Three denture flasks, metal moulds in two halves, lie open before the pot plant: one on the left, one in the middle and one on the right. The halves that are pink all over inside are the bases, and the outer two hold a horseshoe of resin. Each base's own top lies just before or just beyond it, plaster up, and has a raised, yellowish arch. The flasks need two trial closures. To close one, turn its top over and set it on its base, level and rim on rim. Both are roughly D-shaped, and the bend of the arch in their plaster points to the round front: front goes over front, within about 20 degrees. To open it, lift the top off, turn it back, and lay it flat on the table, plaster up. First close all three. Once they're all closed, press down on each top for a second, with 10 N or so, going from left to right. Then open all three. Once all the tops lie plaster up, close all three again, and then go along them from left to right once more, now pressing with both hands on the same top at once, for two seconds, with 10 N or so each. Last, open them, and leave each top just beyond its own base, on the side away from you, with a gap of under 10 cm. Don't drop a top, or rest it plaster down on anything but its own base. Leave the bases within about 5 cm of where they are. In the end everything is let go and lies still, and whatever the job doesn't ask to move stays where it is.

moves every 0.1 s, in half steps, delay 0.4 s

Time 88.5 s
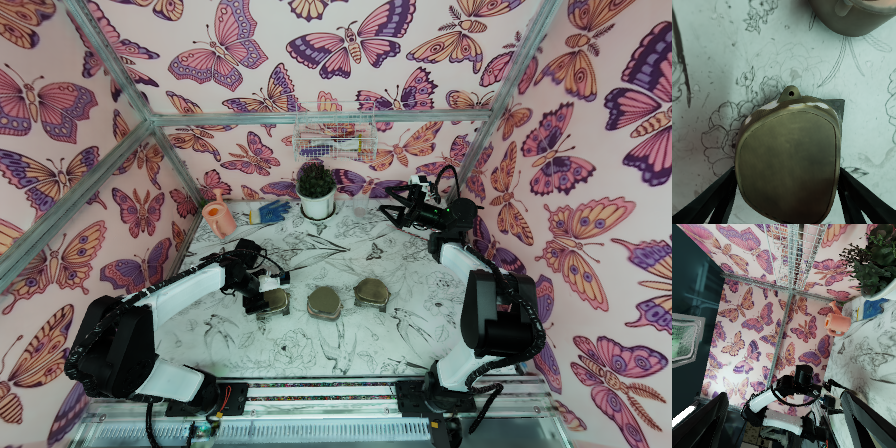C552 R534620366408489536497597523095 L445693325526596507525501403083

L503476497
L504462499
L505446503
L505434503
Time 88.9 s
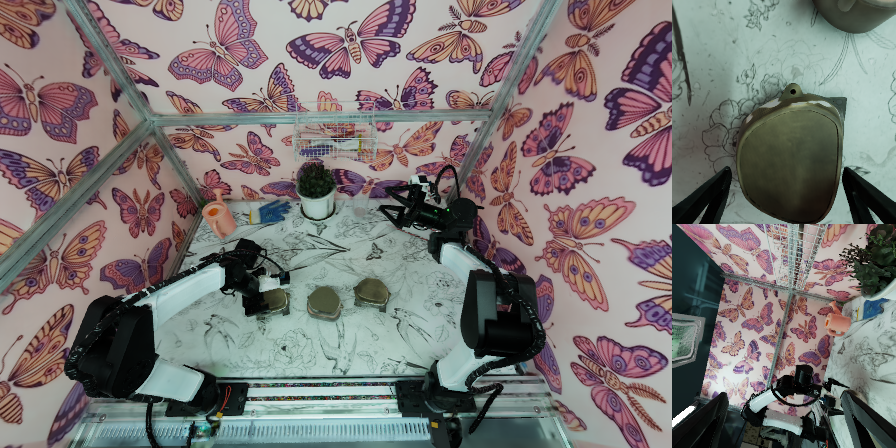C552 R534620366408489536497597523095 L444693325525596508525501403094

L506446499
L505462495499502496500
L504478493497502497491
L507480494499504496491
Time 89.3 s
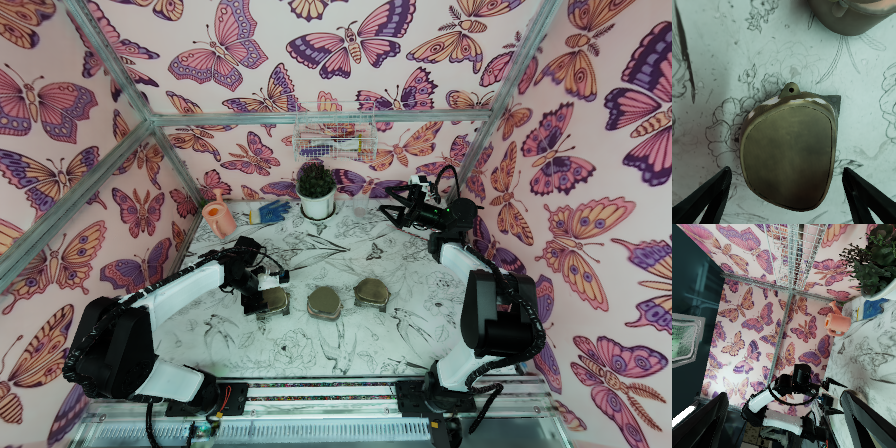C552 R534620366408489536497597523095 L444690325525597507525500403095

L510482500501504496470
L513482501501504496475
L515482500503504495463
L515484500503504495475
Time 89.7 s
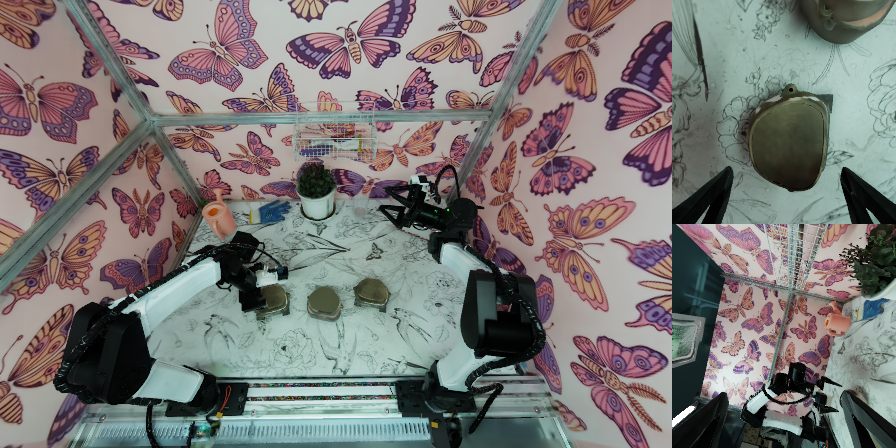C552 R534620366408489536497597523095 L444686325525597506525500403089

L515486500501504496463
L515486500501504496475
L513488501503504495473
L513492501503504495485
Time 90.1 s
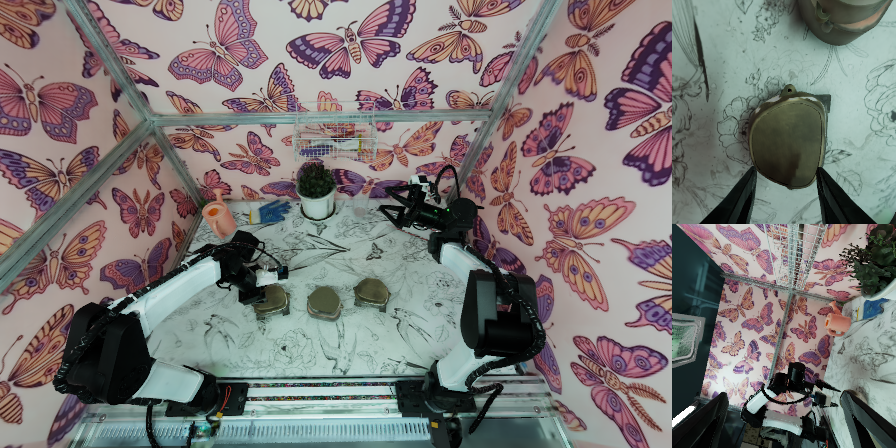C552 R534620366408489536497597523095 L444685325525597506525500403045

L511498501501504496500
L511504501
L511510501
L511516501
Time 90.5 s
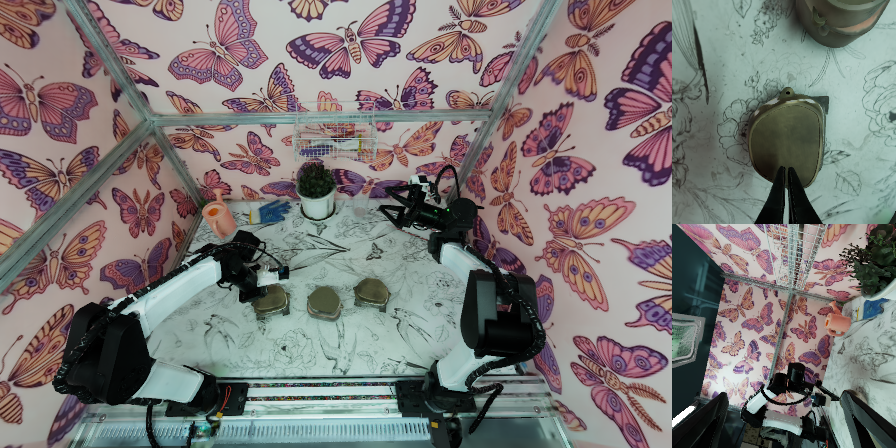C552 R534620366408489536497597523095 L445684325525597506524500403002

L510518498
L509516496
L509510496
L509508496
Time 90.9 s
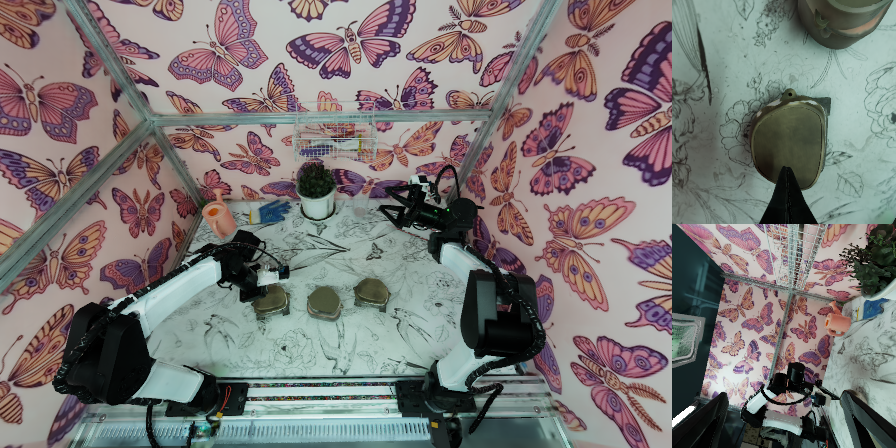C552 R534620366408489536497597523095 L445685326525597507524501403000

L509506494
L508506492
L506506492
L507504494
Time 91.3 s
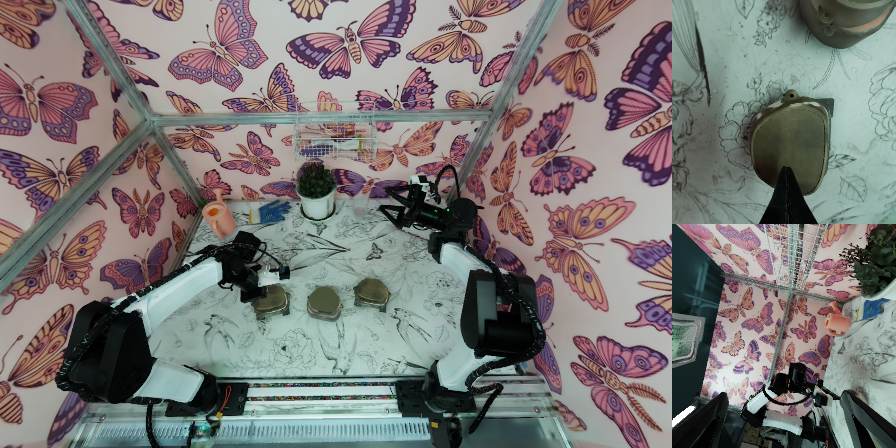C552 R534620366408489536497597523095 L445686326525596507524501403000

L505502497
L506500499
L504498499
hold
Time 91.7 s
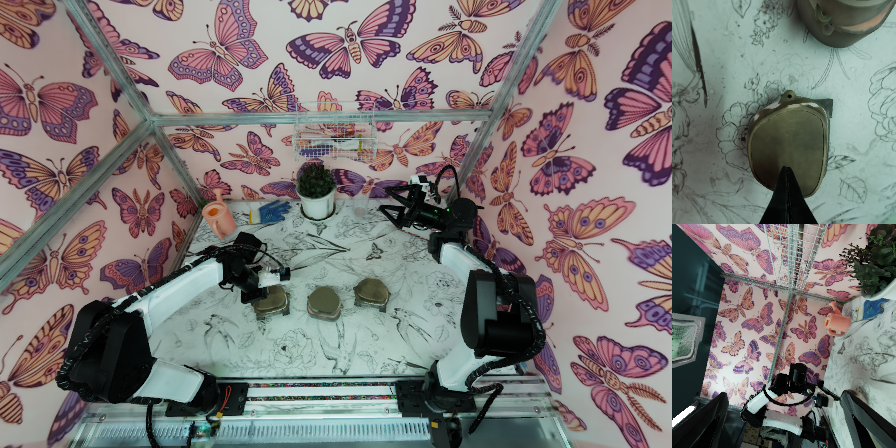C552 R534620366408489536497597523095 L445687325525597507524501403000

hold
hold
hold
L496510501
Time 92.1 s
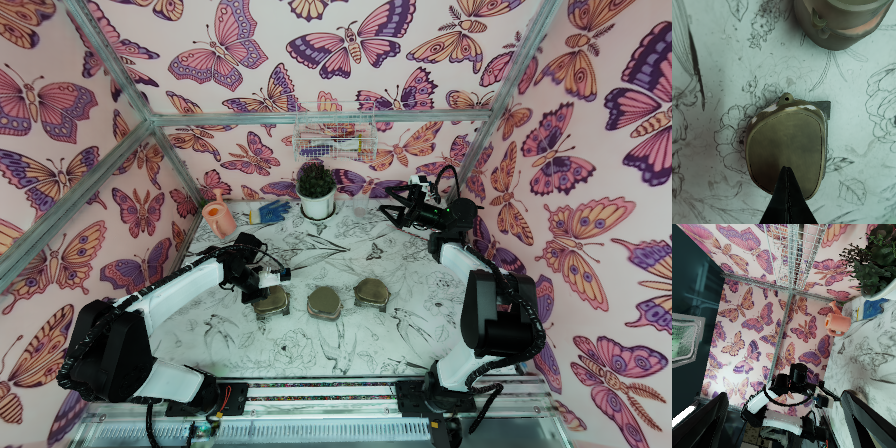C552 R534620366408489536497597523095 L446687325527596506523500403000

L494520501
L494524501
L497524503
L496520501500498502500
L493518498499496502500
L489522490495496503500
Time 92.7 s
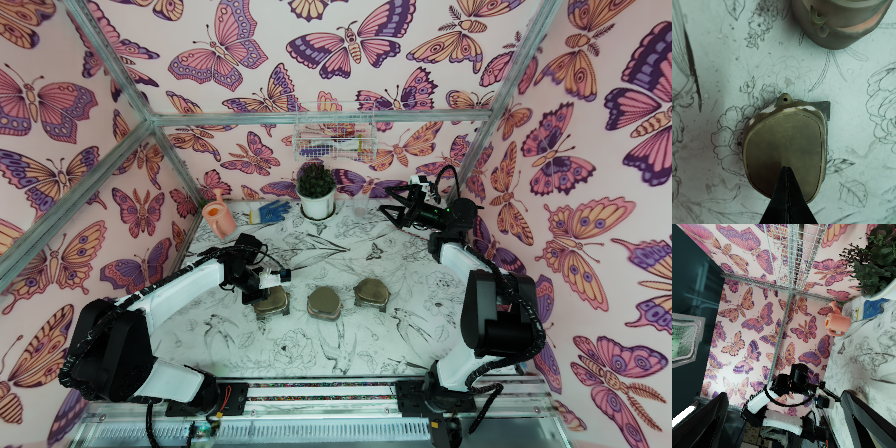C552 R534620366408489536497597523095 L446688325527596505522499402000

L487522491495496503500
L486526487493496504500
L487530483489496507500
L484534477487498507500
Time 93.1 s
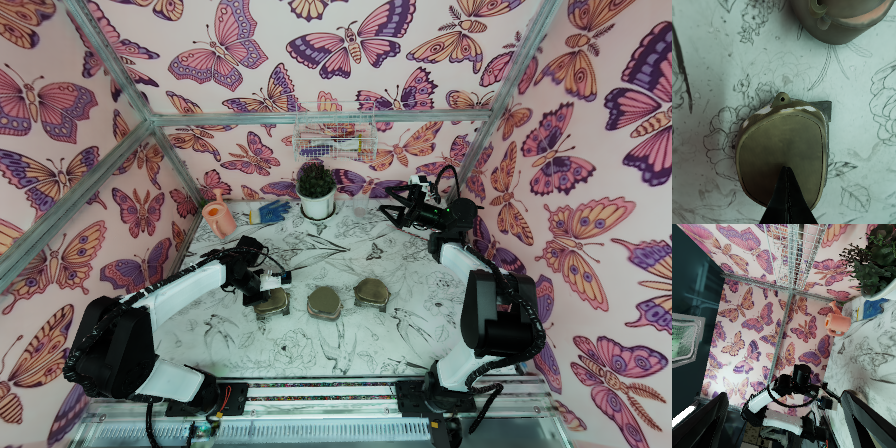C552 R534620366408489536497597523096 L446690324527596505522499402000

L483538473485498508500
L482538476485496508500
L483538475487498507500
L483538475487498507500
L483538475487498507500
L483538475485498508500
L483538475486498510500
L483538475486498510500
L484538477487496507500
L482538478487496507500
L482538478487496507500
L483538475486498510500
L483538475486498510500
L482538476486496510500
L482538478485496508500
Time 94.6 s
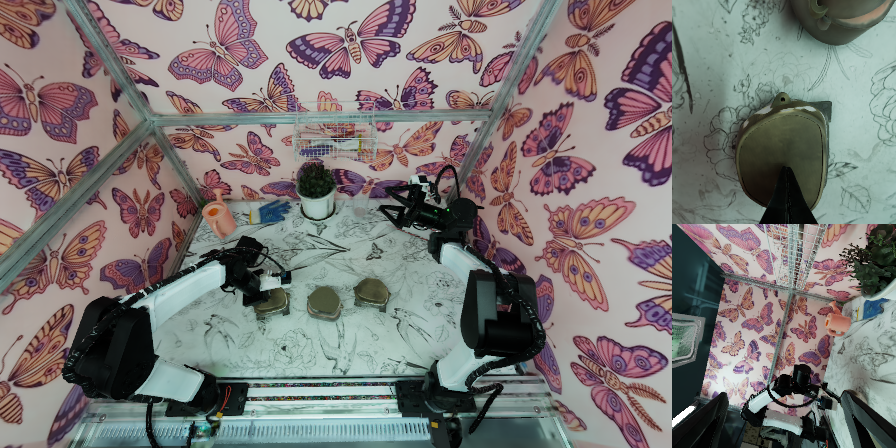C552 R534620366408489536497597523096 L446690324527596505522499402000

L482538478487496507500
L482538478488496509500
L484538477486498510500
L482538476486496510500
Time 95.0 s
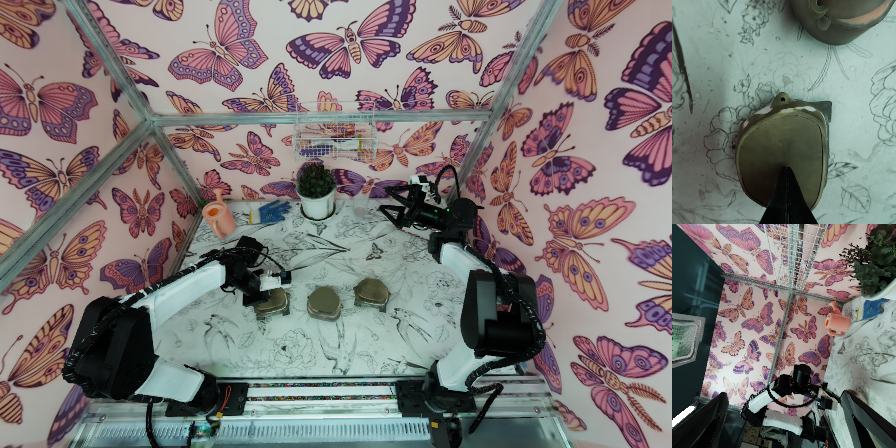C552 R534620366408489536497597523096 L446690324527596505522499402000

L486530485491496506500
L488520493495496503500
L492508500499496502500
L497494505502498500500
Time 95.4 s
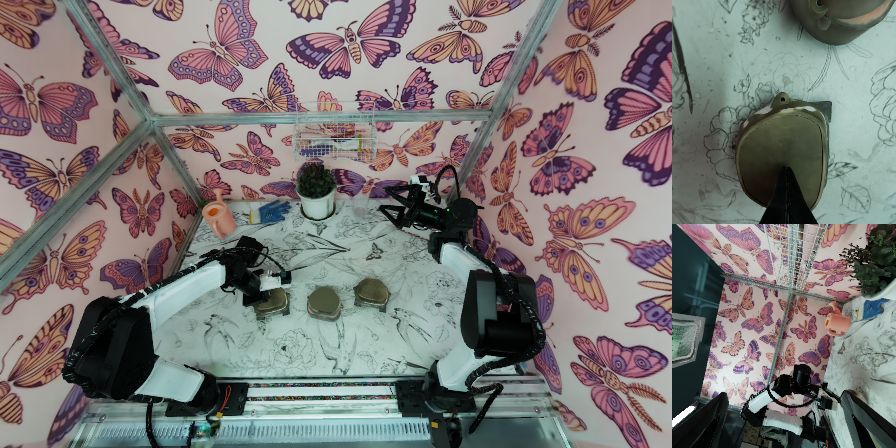C552 R534620366408489536497597523096 L446690324527596505522499402000

L501480504
L503464503
L526442504
L549422504
L570426501
L574438498502494501500
L563458495499490502500
L562472499499488504500
L565482502500486506500
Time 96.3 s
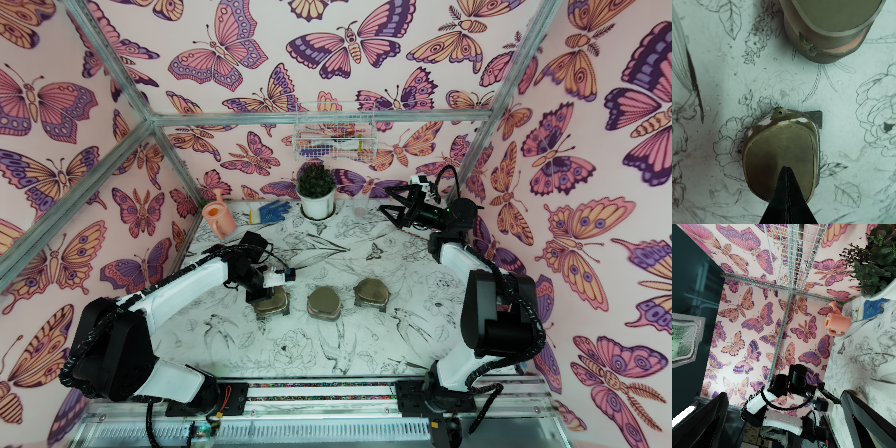C552 R534620366408489536497597523096 L452684325528596505519500402000

L563486505501488506500
L568488508503486503500
L569492512503486503500
L567496514505486503500
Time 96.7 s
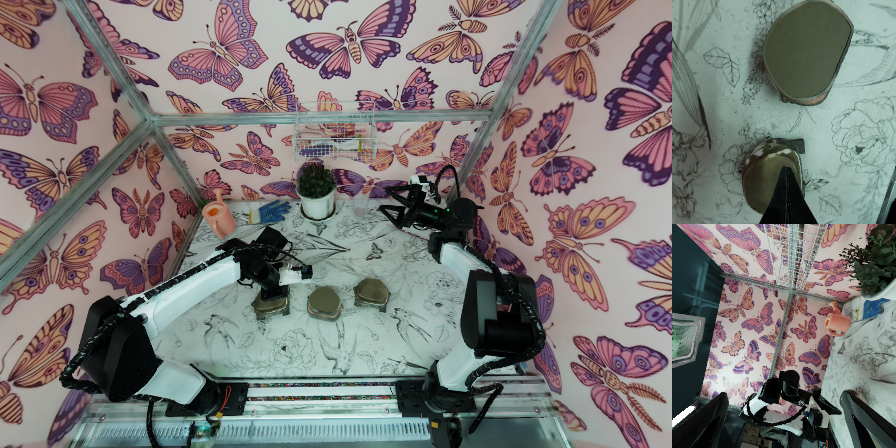C552 R534620366408489536497597523096 L465678323529596504517499401000

L560504516505488503500
L548508517507488502500
L540508521509488502500
L534504522510490500500
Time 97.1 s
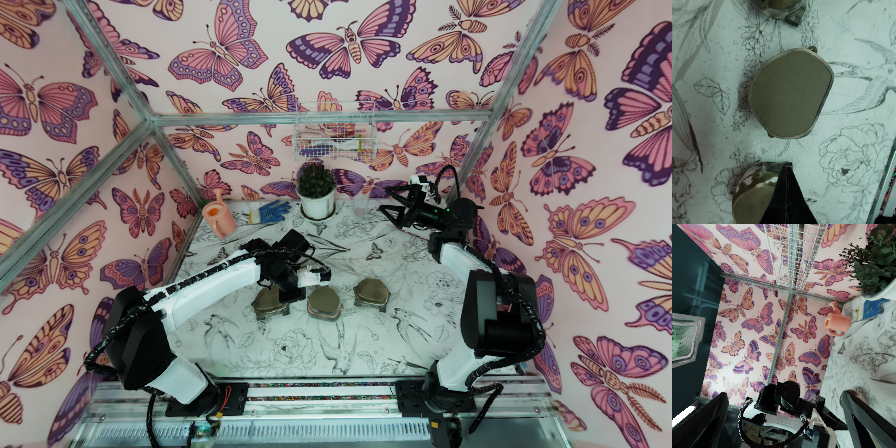C552 R534620366408489536497597523096 L477678321528596502517497402000

L531498523510490500500
L521494526510492500500
L517496525510492500500
L512500524510492500500
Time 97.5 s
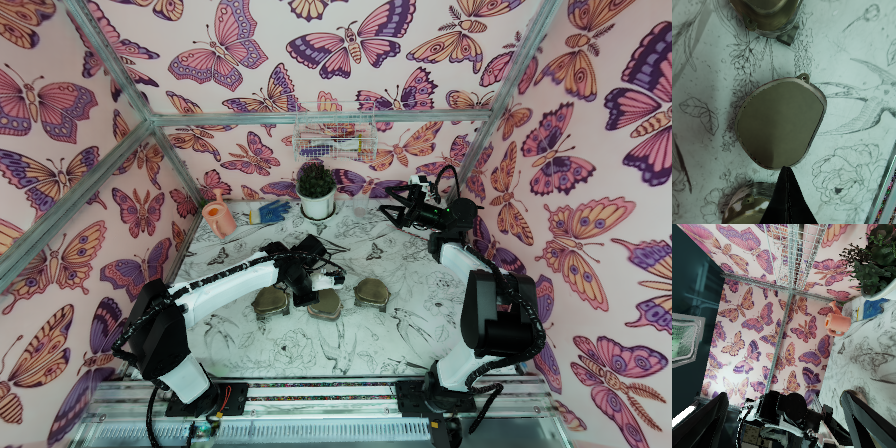C552 R534620366408489536497597523096 L485681319526597501519496402000

L512504522508494500500
L509508520508494500500
L509512518508494500500
L506508517508494500500
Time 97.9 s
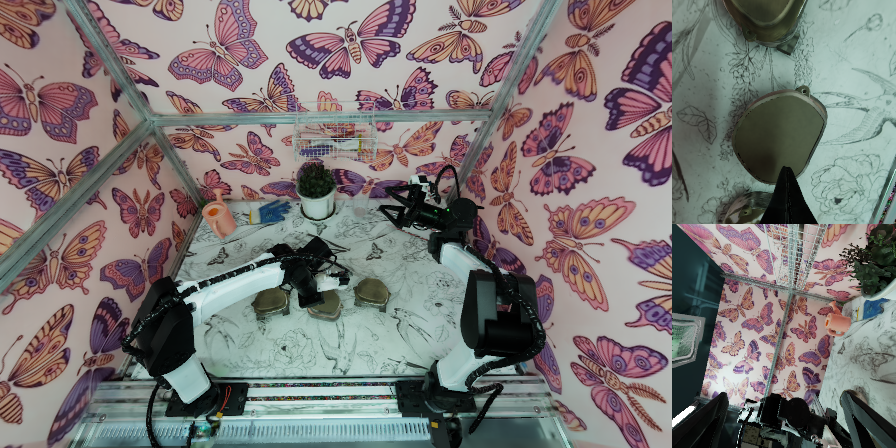C552 R534620366408489536497597523096 L488683320526596502520496402000

L501508514507494502500
L499506513505494503500
L497506513505494503500
L497504513505494503500
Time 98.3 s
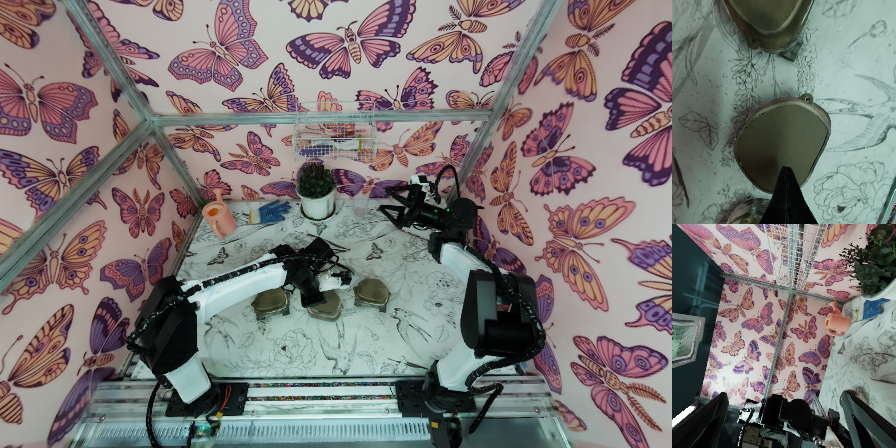C552 R534620366408489536497597523096 L490684321528596503520497402000

L497502513505494503500
L496502509505496503500
L496502507
L497500505
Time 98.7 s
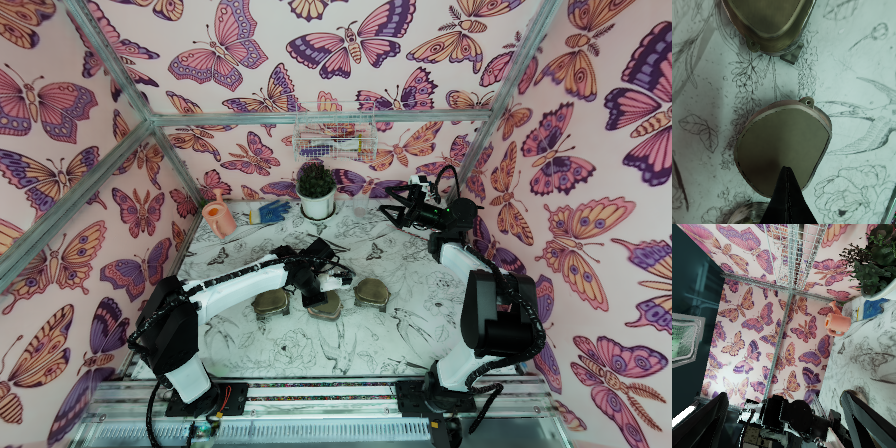C552 R534620366408489536497597523096 L490684321528596504520498402000

hold
hold
hold
hold
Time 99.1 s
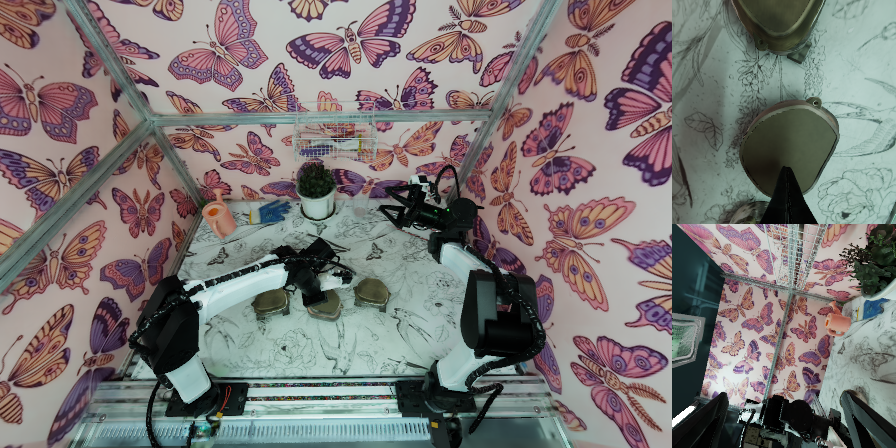C552 R534620366408489536497597523096 L490685322527596506522500402000

L506508499
L510516498
L510520500
L508524498
L501526496497500503500
L494526491495500505500
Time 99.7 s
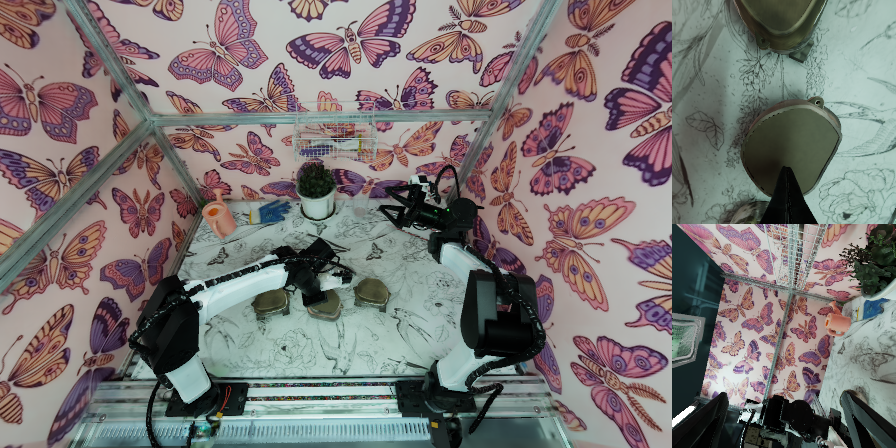C552 R534620366408489536497597523096 L490685322526596507522501403000

L491528490494500508500
L491528490494500508500
L488534486492500510500
L486538485490500511500
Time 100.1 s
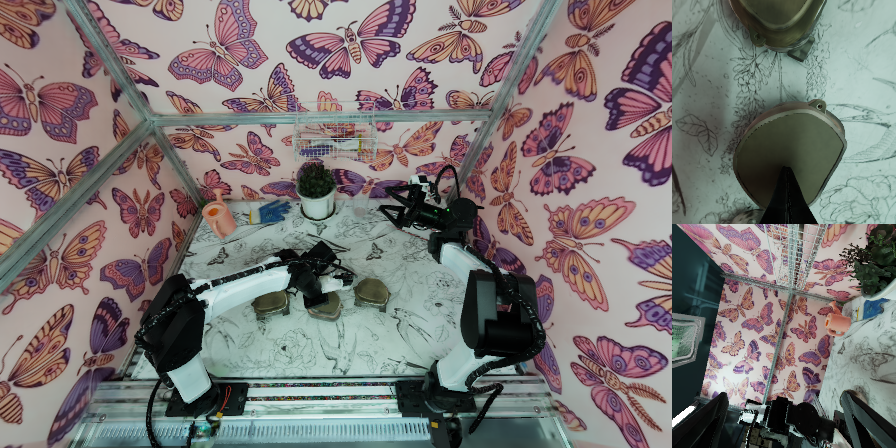C552 R534620366408489536497597523096 L490688322526596506522500403000

L483542482489500513500
L481548480487500514500
L476552477487500516500
L476552477485500516500
L476552477485500516500
L476552477485500516500
L478552477487500516500
L478552477487500516500
L476552477485500516500
L476552477485500516500
L476552477485500516500
L478552477487500516500
L478552479487500516500
L478552477485500516500
L476552477485500516500
L476552477485500516500
L478552477487500516500
L478552479487500516500
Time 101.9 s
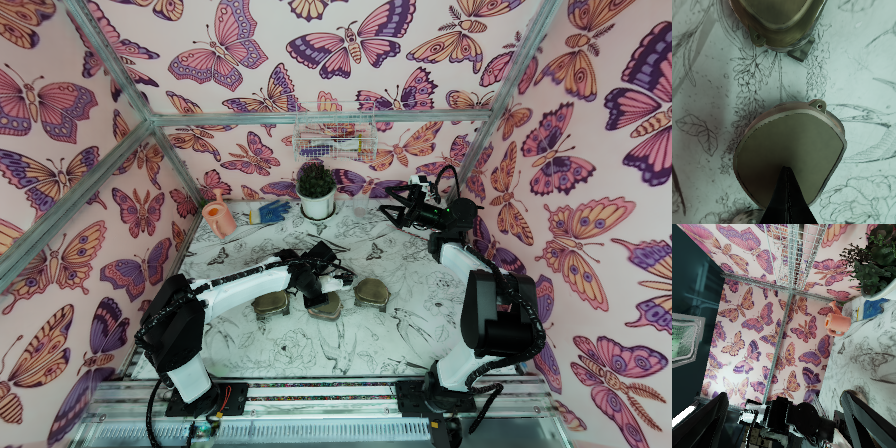C552 R534620366408489536497597523096 L490688322526596506522500403000

L476552477487500516500
L476552477485500516500
L478552477485500516500
L485540483490500511500
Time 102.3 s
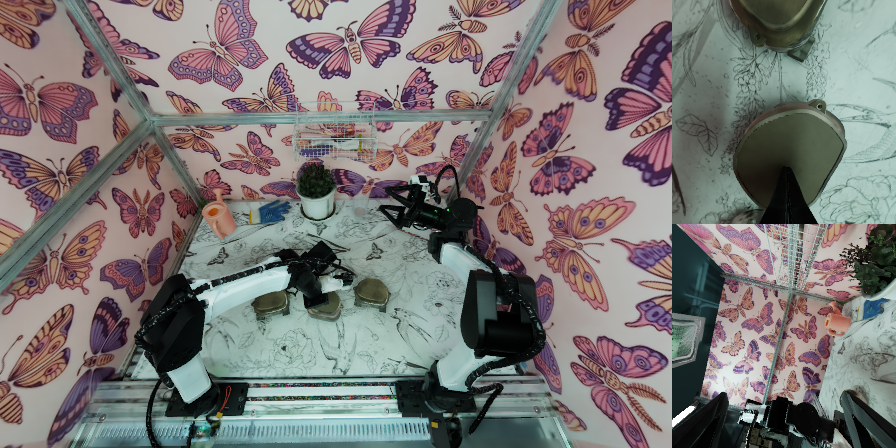C552 R534620366408489536497597523096 L490688322526596506522500403000

L491526490494500508500
L499510496497500503500
L506492500500500498500
L509474502
L511456501501498498500
L544436512503498497500
L575426518507496496500
L592440522507496496500
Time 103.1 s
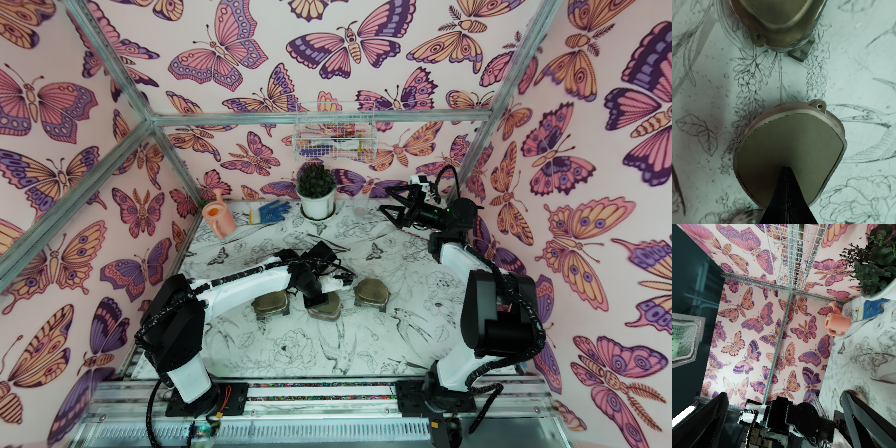C552 R534620366408489536497597523096 L490688322526596506523500403000

L587468517504496499500
L574488516500494502500
L575498518502492501500
L579500519504492501500
